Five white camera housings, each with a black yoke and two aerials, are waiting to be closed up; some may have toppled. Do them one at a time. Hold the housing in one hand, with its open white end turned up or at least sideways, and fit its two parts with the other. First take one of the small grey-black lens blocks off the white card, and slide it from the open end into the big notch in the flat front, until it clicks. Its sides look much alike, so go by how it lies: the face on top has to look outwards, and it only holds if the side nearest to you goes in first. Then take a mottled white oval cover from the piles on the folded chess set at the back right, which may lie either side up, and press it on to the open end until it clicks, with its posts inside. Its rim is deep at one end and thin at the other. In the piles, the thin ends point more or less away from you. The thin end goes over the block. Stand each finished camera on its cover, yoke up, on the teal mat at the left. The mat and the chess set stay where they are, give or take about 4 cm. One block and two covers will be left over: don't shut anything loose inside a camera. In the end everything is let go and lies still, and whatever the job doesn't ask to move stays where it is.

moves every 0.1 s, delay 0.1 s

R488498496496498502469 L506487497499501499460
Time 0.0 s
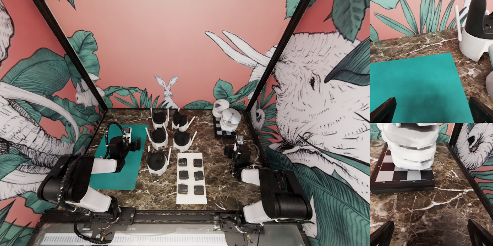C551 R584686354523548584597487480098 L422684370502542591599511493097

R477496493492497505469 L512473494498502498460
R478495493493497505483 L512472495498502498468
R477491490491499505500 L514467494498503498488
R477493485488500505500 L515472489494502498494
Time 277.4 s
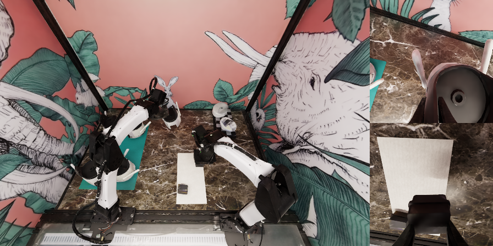C551 R526675323487599502599513506041 L471660394509580560594474521017

R493470532512499515490 L531459495519488475490
R494468539514499518490 L531462492520486472490
R497466545516500518490 L535461493521486470490
R497467545517499519490 L537459499522486468490
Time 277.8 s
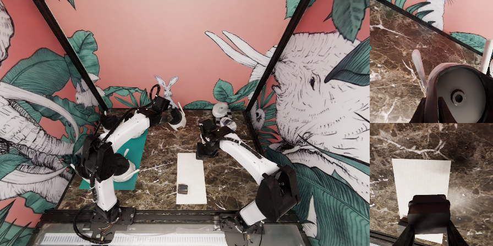C551 R528672332477597509597523504041 L479661387514574566587459527017

R496466544518498519490 L536459505522486466490
R496466545518497519490 L535460511523485466490
R496465546518497519490 L534461514523485466490
R495465548518496519490 L535461520523485465490
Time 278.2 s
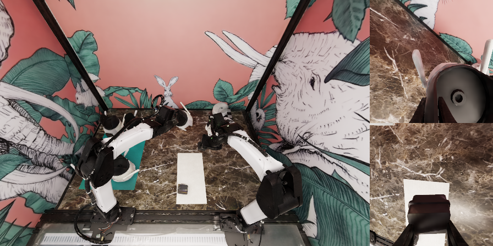C551 R531667343464591521593536505041 L488663385521563575572439532017

R495468548517496519490 L536463524523485465490
R494470547516496519490 L536471529523485466490
R494469546516496520490 L536484530521485467490
R494466547516496520490 L535492528519486468490
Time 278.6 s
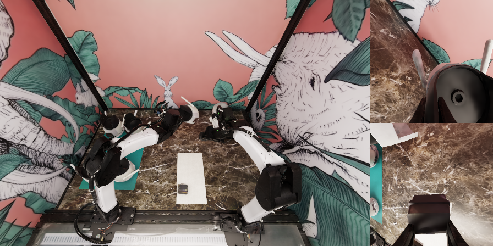C551 R534663355451582530587549508041 L497660390524545586550418529017

R494463547517496520490 L533492527520486468490
R496462547517496520490 L530486524521486468490
R497461545517496520490 L529478522523486466490
R499460545518497520490 L526470516524486464490
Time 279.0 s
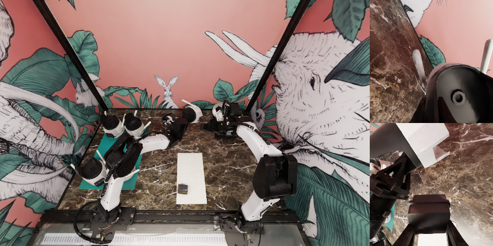C551 R536659368440570538578561512041 L504673395520534592531409527017

R501459544518497520490 L524465511524487463490
R504457543518496519490 L519462502523488462490
R506456541519496518490 L516462495522489463490
R502462530516496514490 L511462496518491469490
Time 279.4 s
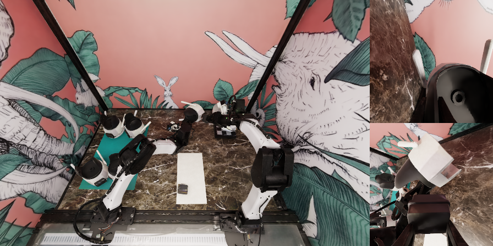C551 R540654380431555546569570519041 L509675397515517597507402516017

R501464524515496512490 L508463490517493470490
R500465522514495511490 L505467487515494471490
R501466521514495510490 L504472486513495474490
R502470520513496509490 L504479484511496476490
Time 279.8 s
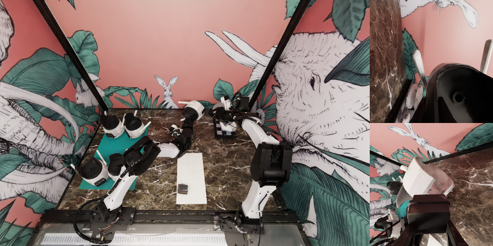C551 R543649388426545550562575525041 L511669394510503599484401505017

R499473516512496508490 L504484484509498479490
R497474514512496507490 L503485485509498481490
R496474512511496506490 L503485487508499483490
R494477510510496505490 L503485489508499484490
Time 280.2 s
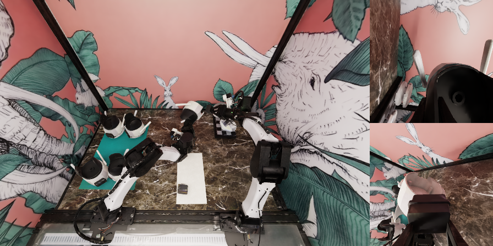C551 R544647391423538552558576530041 L510668390506497600471404499017

R491479508509497504490 L504486489507500485490
R488482506508497503490 L504487489506501486490
R487484505507497503490 L505489489506501487490
R489486504506497502490 L506489492505501490490
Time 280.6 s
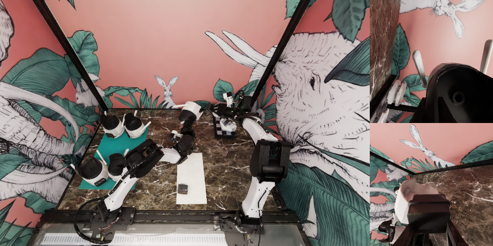C551 R544646393423535553556576532041 L509667387503494600463407496017

R490488504505497502490 L507487495505501491490
R491489503505497502490 L507488496505502493490
R492489503505498502490 L507489497504502493490
R492488503505498502490 L507489497504502494490
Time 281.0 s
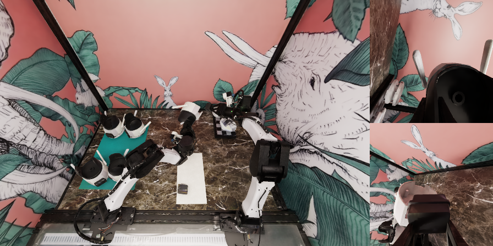C551 R543645393422534553556576533041 L509666386502493600460409494017

R492488503505498502490 L507491497504502495490
R493490502504497502490 L506493499503502496490
R495492501503498501490 L504495500502502498490
R497494501 L503495502
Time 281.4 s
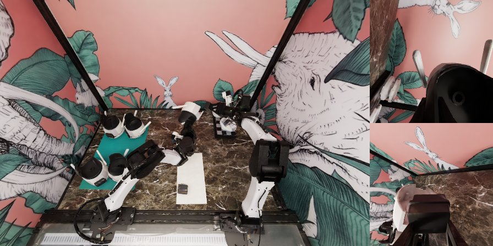C551 R542644394421532553555576535041 L510665385503490599456410492017

R499495501 L502495502
R499495501 L502496501
R500497500 L501498501
hold
